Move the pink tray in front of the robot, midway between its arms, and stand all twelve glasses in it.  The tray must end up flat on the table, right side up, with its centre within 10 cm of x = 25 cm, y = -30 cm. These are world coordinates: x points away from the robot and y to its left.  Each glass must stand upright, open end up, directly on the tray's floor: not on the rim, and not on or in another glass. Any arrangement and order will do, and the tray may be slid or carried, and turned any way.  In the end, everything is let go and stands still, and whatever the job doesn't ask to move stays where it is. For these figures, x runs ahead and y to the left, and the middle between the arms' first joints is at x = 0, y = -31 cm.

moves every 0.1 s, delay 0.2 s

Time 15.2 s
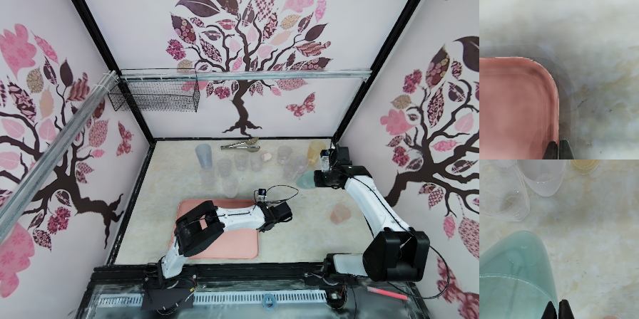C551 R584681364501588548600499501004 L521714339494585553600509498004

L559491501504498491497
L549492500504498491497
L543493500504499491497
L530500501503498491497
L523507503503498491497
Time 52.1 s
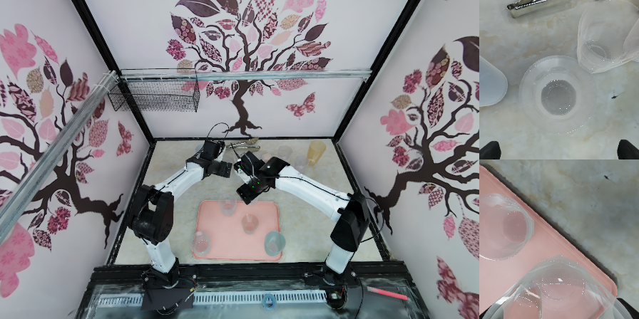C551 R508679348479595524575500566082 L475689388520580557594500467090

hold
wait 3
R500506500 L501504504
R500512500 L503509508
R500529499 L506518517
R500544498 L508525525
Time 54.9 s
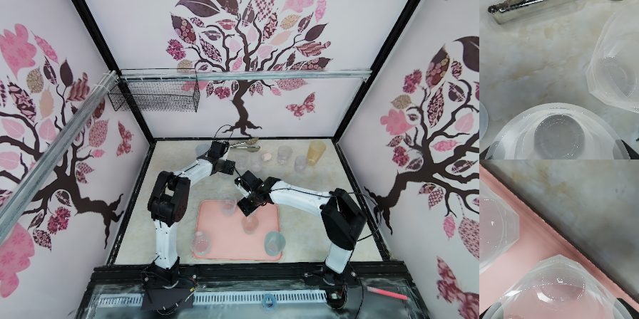C551 R508704348478594525575500566082 L479704401519580557595500468083

R501486499 L502474491
R504467500 L503458486500502500500
R507448502 L504442482
R521441508502501501500 L507427477502504499500
R536442512502502501500 L511421470503505499500
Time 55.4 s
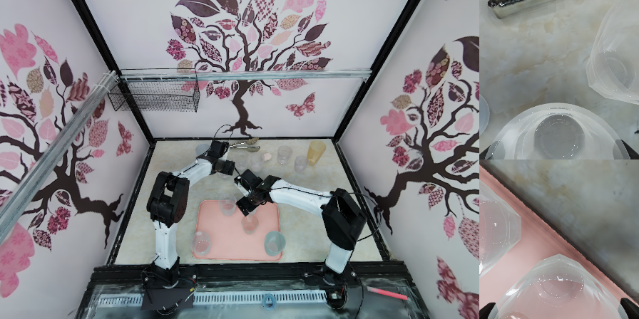C551 R507699348478594525575500566090 L478700399519582555595500467083

R560460520502504501500 L514430457502507499500
R572475527502503501500 L515441447500508500500
R579488531503503501500 L515458438498509501500
R580496530503501501500 L514471433497510501500
R572499535505500502500 L513486429497510502500
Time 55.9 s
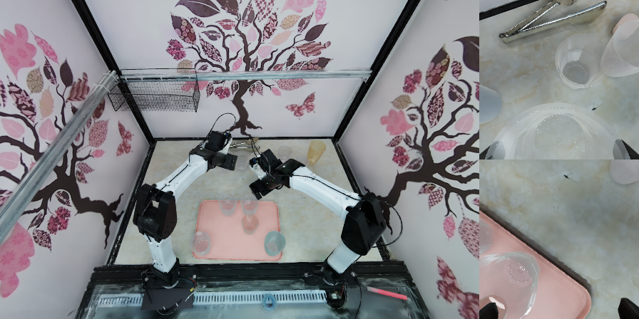C551 R528685361478592532582500557090 L484675388525578558592500460083

R565497543507500504500 L513494429497509502500
R554497555510501506500 L514497430498509502500
R546501565511502506500 L513497432499508501500
R531505577512503506500 L512496434499507500500
R520504583514505506500 L510496436499506500500
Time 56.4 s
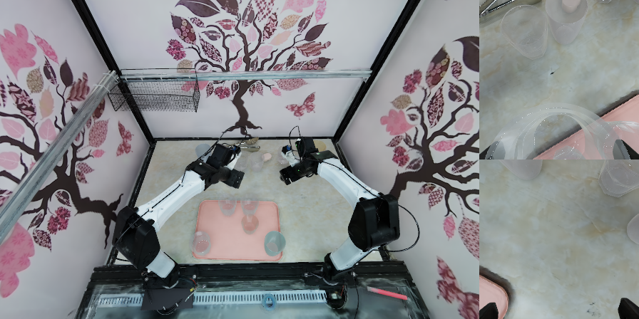C551 R559687380480590539589500547090 L493672361534579551583500445083

R509500577514505506500 L510497437499505501500
R503497569513505506500 L508499438499505501500
R499494551511504505500 L507500438499504501500
R498492538509504504500 L506500439499504501500
R500492522506503503500 L505500441500503502500
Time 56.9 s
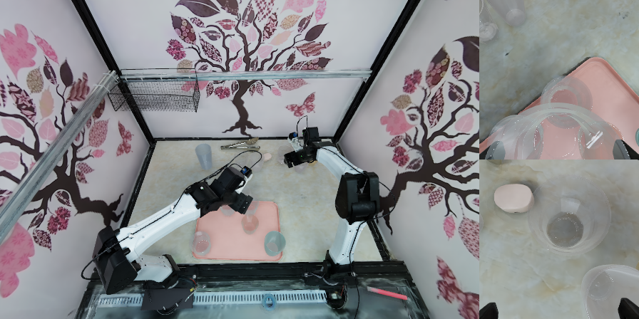C551 R564692407479584551592499539090 L501671335542579545574499433083

R500491514505501502500 L505501442500503502500
R501493509503501502500 L502502449500502502500
R501493508503500502500 L499502456500500502500
R501494507 L496501467500498502500
R501494507 L495501474501498502500
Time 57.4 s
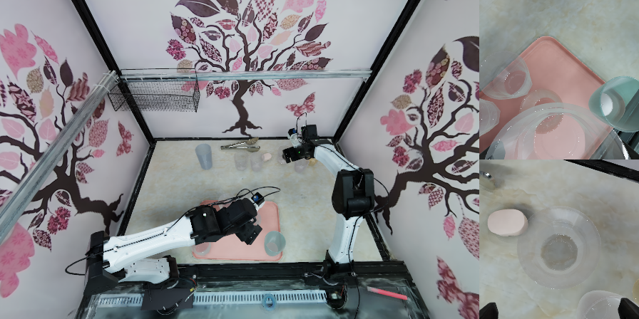C551 R563692411479582554593499537090 L509671313548579539565498424083

R500495506 L493500484501497502500
R499497504 L492500490501496502500
R499499502 L491499496502496502500
L491499499502496502500
L491499501502496502500
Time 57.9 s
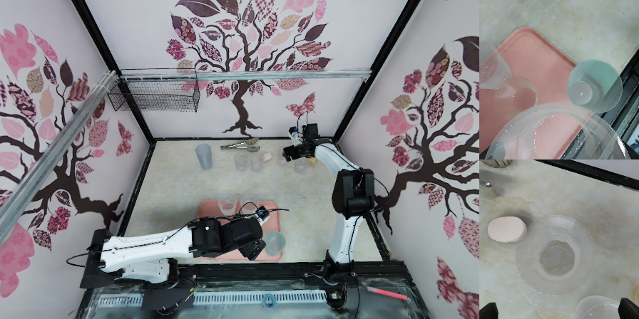C551 R563690412478580556593500537090 L511671303549579536563497422083

L491499502502496502500
L491499502502497502500
L491499501502497502500
L493498501
L495498501
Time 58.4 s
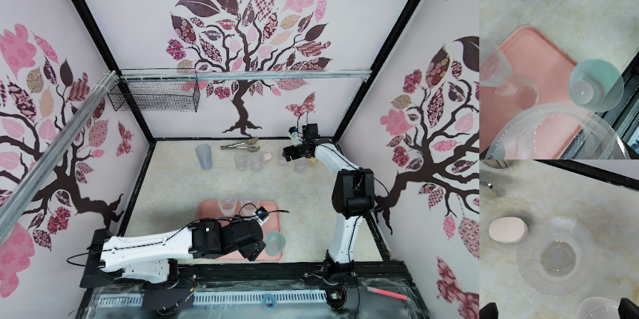C551 R563690412477580556593500538090 L510671303547580538564499424083

L497498501
L499499501
hold
hold
hold
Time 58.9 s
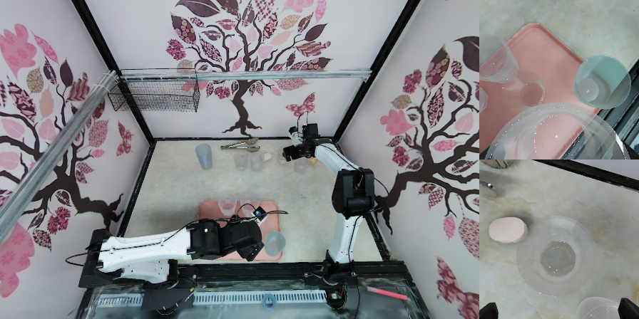C551 R563690413477580556593500538090 L508671303545580540566500425083

R498505503 L501506500
R497509507 L501514500
R493519516 L502534500
R490527522 L503550501
R489531526 L506558501
R487531526 L511556501500501496500
R488522521 L516545501500501494500
